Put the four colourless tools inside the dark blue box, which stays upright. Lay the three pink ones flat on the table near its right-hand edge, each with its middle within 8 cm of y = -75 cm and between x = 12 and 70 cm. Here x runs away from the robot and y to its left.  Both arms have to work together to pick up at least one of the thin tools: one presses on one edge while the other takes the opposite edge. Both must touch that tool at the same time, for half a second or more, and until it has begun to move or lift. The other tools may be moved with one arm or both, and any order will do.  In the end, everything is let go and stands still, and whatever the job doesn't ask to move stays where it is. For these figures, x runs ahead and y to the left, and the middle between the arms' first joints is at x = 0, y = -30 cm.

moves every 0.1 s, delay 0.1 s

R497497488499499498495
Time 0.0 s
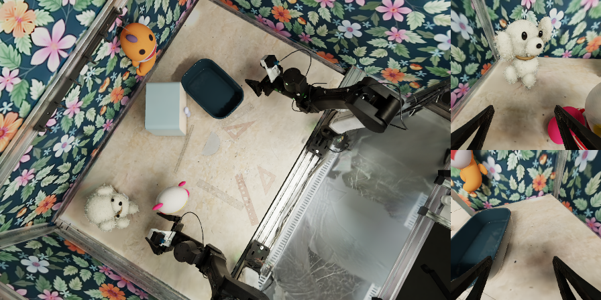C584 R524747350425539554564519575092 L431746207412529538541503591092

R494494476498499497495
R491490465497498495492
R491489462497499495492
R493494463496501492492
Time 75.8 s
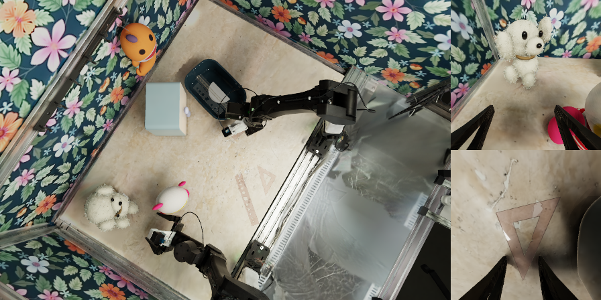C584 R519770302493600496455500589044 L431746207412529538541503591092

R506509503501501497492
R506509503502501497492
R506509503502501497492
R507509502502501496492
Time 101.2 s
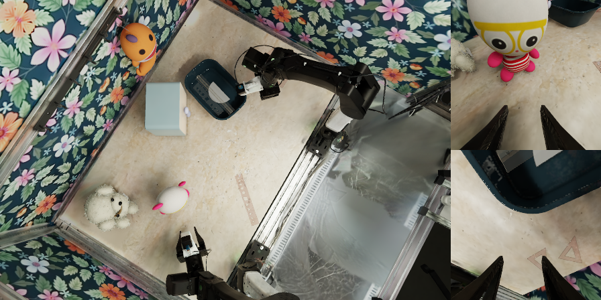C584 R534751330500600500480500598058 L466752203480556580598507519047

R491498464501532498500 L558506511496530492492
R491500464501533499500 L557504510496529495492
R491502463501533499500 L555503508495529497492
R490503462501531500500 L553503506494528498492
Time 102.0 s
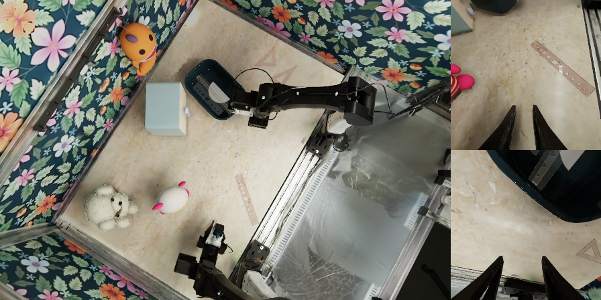C584 R528752303502600499527500596058 L493757208523567571593508463024

R485509462502527500500 L545502494492526500492
R483511462502528500500 L545502493491526500492
R480510462502528501500 L545502493491526499492
R478508461502528502500 L544502492490525499493
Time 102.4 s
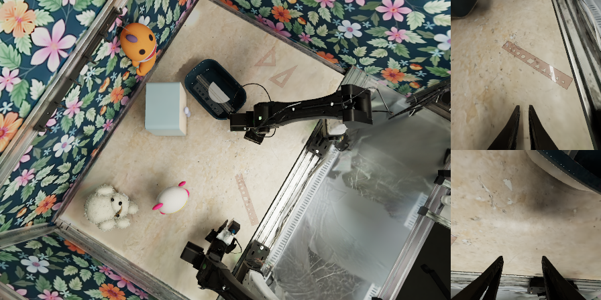C584 R526754290504600499546499589058 L504758208537573557578510438013

R477508460502528503500 L543503491490524499495
R478508460501528502500 L542503490490524500495
R479509460501528502500 L541503489489523500495
R479509459501528502500 L540503488488522500500
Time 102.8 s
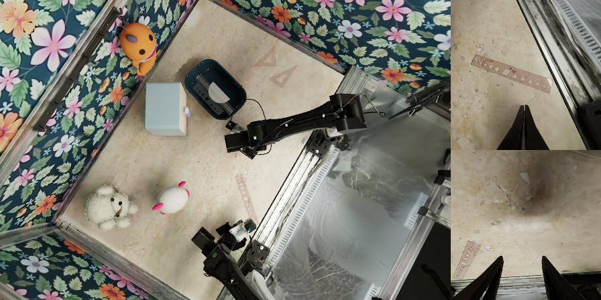C584 R522755277504600499565498576058 L516760208547578540556509418000

R479510458501528502500 L539503487488521499500
R480510457501528502500 L527501488490512498500
R481510458501527501500 L514499490492504498500
R485509471502521501500 L506498491493499497500
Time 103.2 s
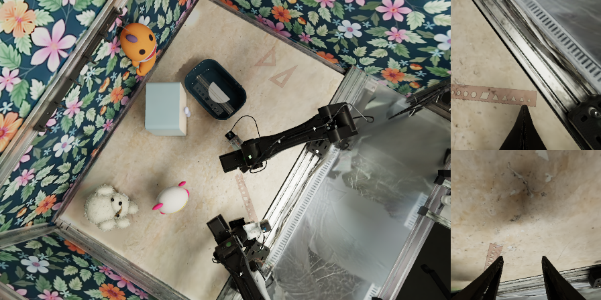C584 R518757263503600499580499560058 L524761207551582526539505408000

R486509474502519501500 L505498491494498497500
R488509478502518500500 L506497492494499496500
R488509476502517500500 L506497492494499496500
R492509481502513500500 L506497493495499496500
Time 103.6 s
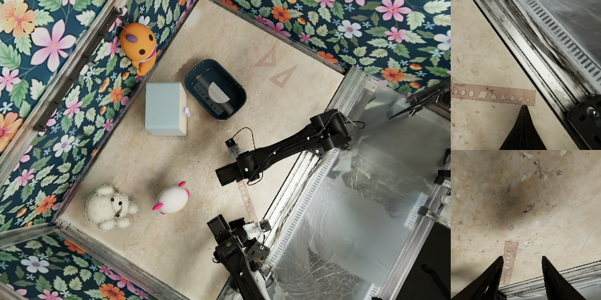C584 R514758255501600498589500546058 L524761206551582525540503408000

R494509485502511499500 L505498494496499497500
R495508487502510499500 L504499495497500498500
R493508487502509499500 L502499497
R495509487503508499500
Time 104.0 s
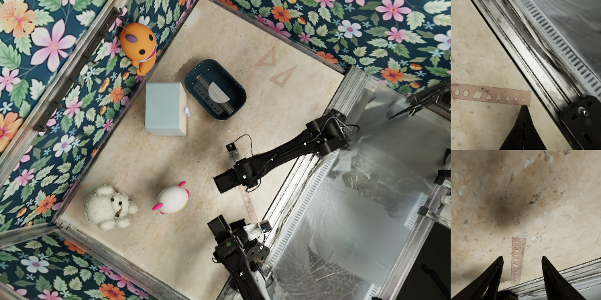C584 R513758251501600497592500538058 L526761204553582522541499409000

R496509488503507499500
R496509489503507499500
R496509490503506499500
R496508493503505499500
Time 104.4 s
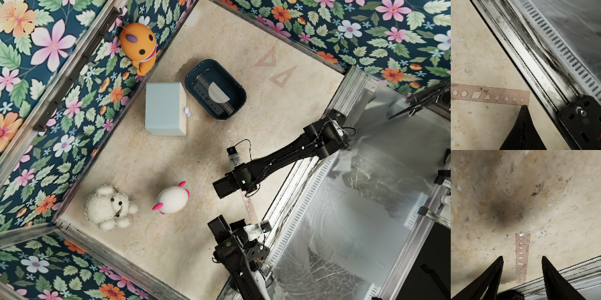C584 R512759248501600497594500533058 L526760204553582522541498409000

R497508496503504499500
R498508498503503499500
R498508498503502499500
R498508498
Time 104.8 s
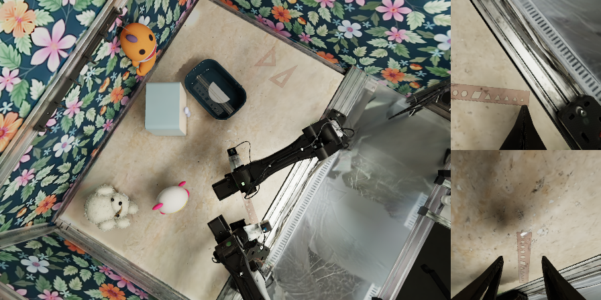C584 R512759247501600497595500531058 L526760204553582522541498409000

R497508498
R498507499
R498504500
R499501501
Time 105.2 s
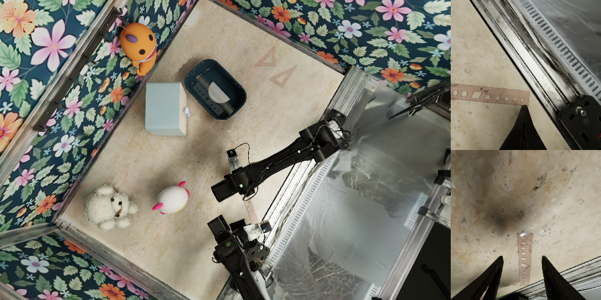C584 R511761246502600499595498530058 L526760204553582522540498409000

hold
hold
hold
hold
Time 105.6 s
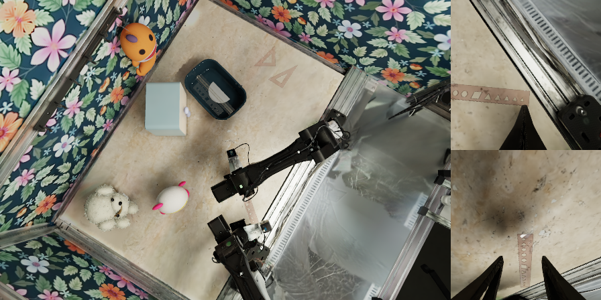C584 R511761247502600500595498530058 L526760204553582522540499408000

hold
R502510501 L502509504501501500500
R504518501499499500500 L505517506501502500500
R506524502 L506522506500503500500
R505519501 L506518502
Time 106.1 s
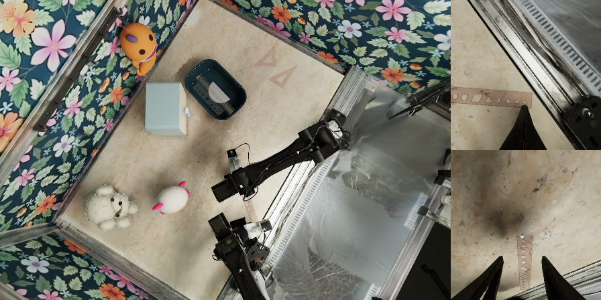C584 R512764247503600500595497530058 L527764206554582520536499407000

R500516499 L502515501
R498514497 L501514500
R500516499 L502515498
R502515500 L502512497
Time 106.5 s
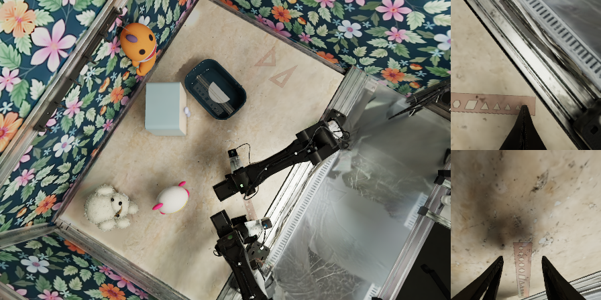C584 R512767247501600500595499530058 L527767207553582521536500407000

R502513500 L502511497
R501513499 L502511497
R501512500 L504513495498498498500
R502512500 L504514495498498498500
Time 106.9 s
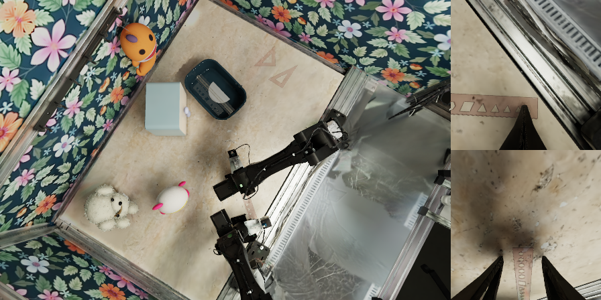C584 R512770247501600500595499530058 L526769207553582521536501407000

R503510500 L504514493498498498500
R503507500 L504513493
R503507501 L503513493
R503507501 L503513493
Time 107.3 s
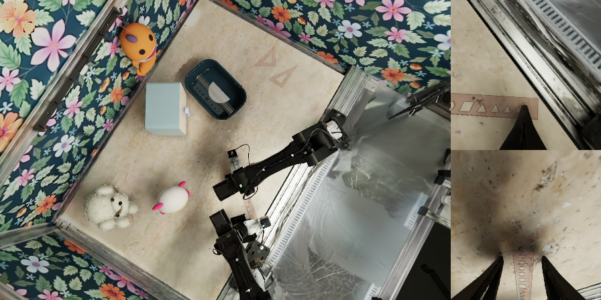C584 R512770247501600500595499530058 L527769208555581522537500407000

R503507501500499500495 L503513492
R503508501500499500495 L503513492
R504507501500499499492 L503513492
R505507502500499498492 L503513492
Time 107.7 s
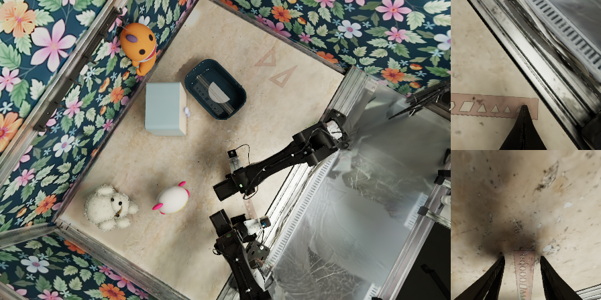C584 R512770247500600500595500530052 L527769208555581522537500407000

R505507501500499498492 L503513492
R504507501500499499492 L503513492
R504507501500499499492 L503513492
R504507501500499499492 L503513492
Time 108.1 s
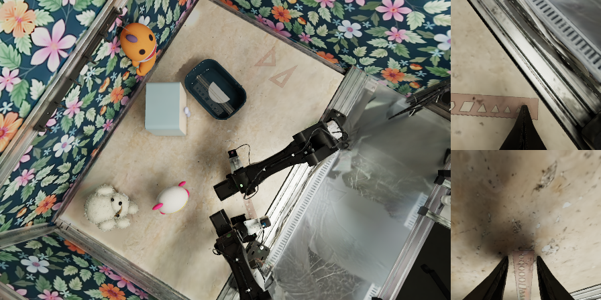C584 R512770247500600499595500530040 L527769208555581522537500407000

R503507501500499499492 L503513492
R502507501500499499492 L503513492
R502507501500500499492 L503513492
R501507500500500499492 L502514492497500501500
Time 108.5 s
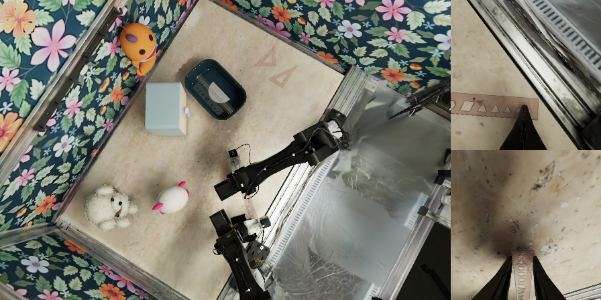C584 R513770247500600499595500531030 L527769208555580523537501407000

R501507500500500499492 L502513492497500501500
R501507501500500499495 L502513492497500501500
R501507500500500499495 L502513492497500502500
R501507500500500499506 L502513492497500502500
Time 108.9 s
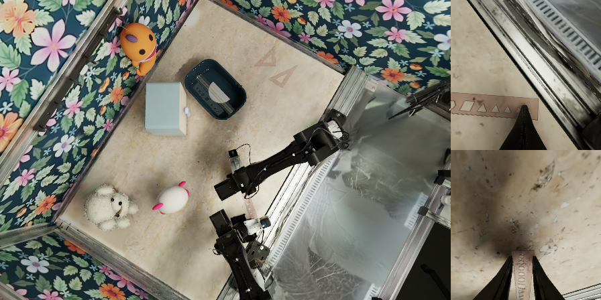C584 R513770247500600499595500531030 L527769208555580523537501407000

R501507500 L502513492497500502500
R501507500 L502513492497500502500
R500497501502500500500 L502513492497500502500
R500487501504500501500 L502513492497500502500
R500484501505500501500 L502513491497500502500
R498480500505500502500 L502513492497500502500
R498480500504500502500 L502514491497500502500
R498481499503500502500 L502514491497500502500
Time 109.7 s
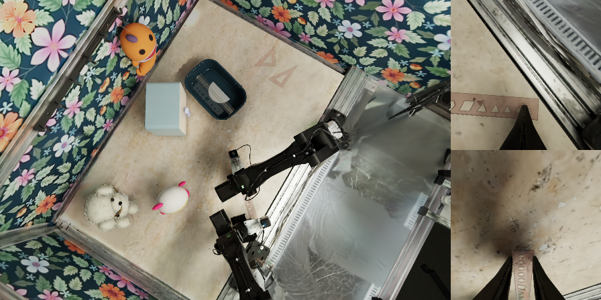C584 R513770247500600503595499531030 L527769208555580523537501407000

R498483499 L502514491497500502500
R497483499 L502514491497500502500
R497483499 L502514491497500502500
R497484499 L501514491497500502500
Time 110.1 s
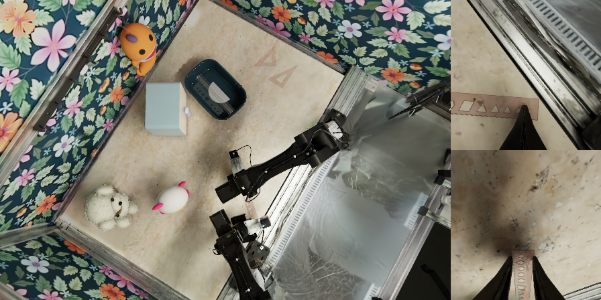C584 R513769247500600505595499531030 L527769208556580523537501407000

R497486499 L501507492497500502500
R497489498 L500502493497500502500
R497491498 L499498494497500502500
R497493498 L498495496498500502500
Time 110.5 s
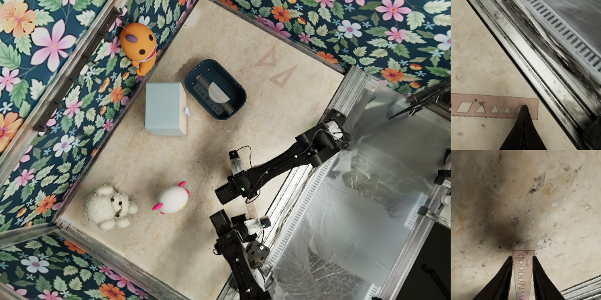C584 R513767247500600506595498531030 L527768208556579524537502407000

R497494499 L498493497
R498495499 L499491498
R498496499 L500491497
L501491496498500500500
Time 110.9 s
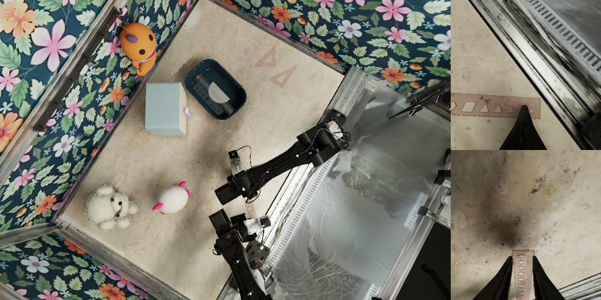C584 R512765247499600505595500531030 L526766209555580524537503407000

L502492496
L502494495
L502497495
L502499495
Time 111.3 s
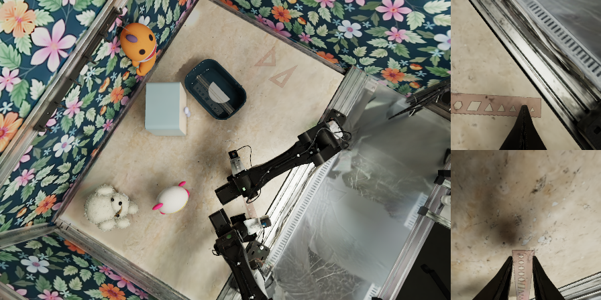C584 R512765247499600505595500531030 L526764209555580524537502407000

L501499496
L501499496
L501499496
L501499497
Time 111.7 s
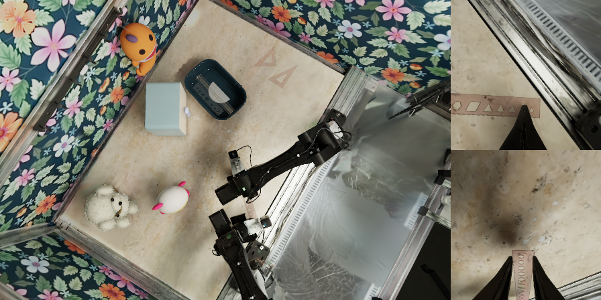C584 R512765247498600505595500531030 L527764209555580523537502407000

L500500498
hold
hold
hold
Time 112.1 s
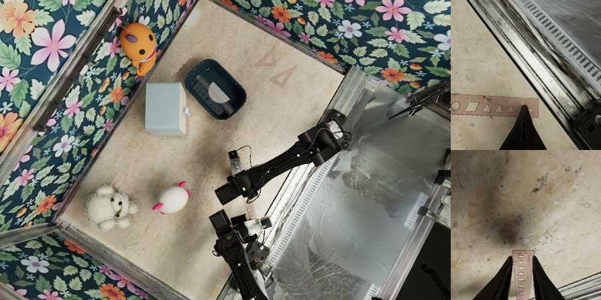C584 R512765247498600504595500531030 L527764208555581523537501407000

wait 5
R500491505500499500500 L497490502501497500500
R499482509500497500500 L493480504501494500500
R497481521500489499500 L490476507501489500540
R494482533499483499500 L488477507500484499540
R492488542499477499500 L488483506498481497534
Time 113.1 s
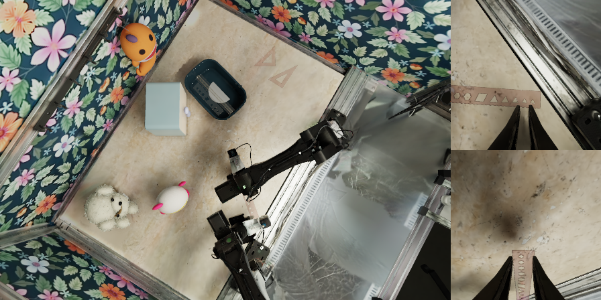C584 R511761251498600503593501537030 L524758211551581529543505410039

R495495545500474499500 L487486506497479497511
R498500543501471498500 L490490506498484497506
R498501541500469499500 L494493505499490498500
R501500540499468500500 L498496503500494498500
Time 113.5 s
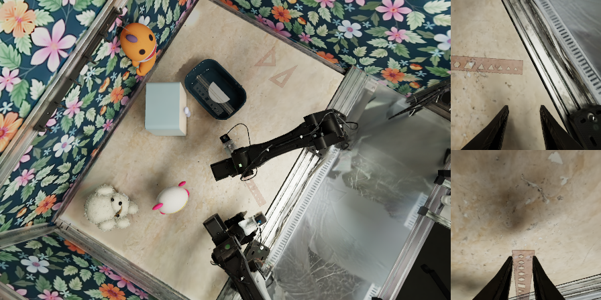C584 R510761266499600503583499556030 L521755212548581535557502418049

R505499540499468500500 L499497502500497499500
R510498538499467500500 L499497502
R514499536499467500500 L499498502
R519500533499467501500 L498498503
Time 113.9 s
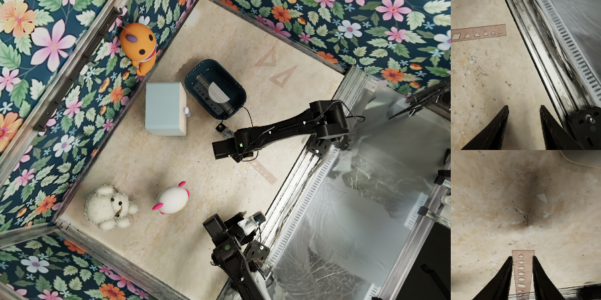C584 R513760280500600502564498576030 L521755212548581535559500419049

R523500531499468501500 L498498503
R525499529499469501500 L499498502
R525499528499469501500
R526500527499470501500
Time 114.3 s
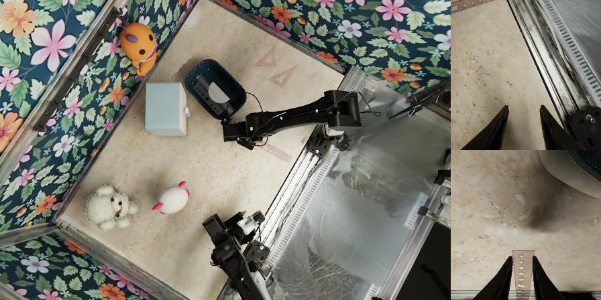C584 R522760290500600502542498591030 L520754212547581535559501420049

R527501527499470500500
R528501527499470500500
R528502527498470500500
R529502527498470500500
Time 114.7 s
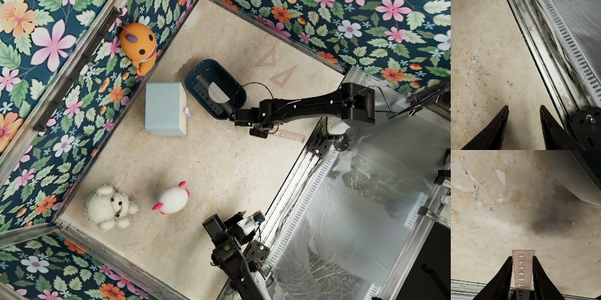C584 R532760300501600501518498598030 L520754212547581536559501420049

R529502527498469500500
R528502526498469500500
R529502526499469500500
R530502525498469500500
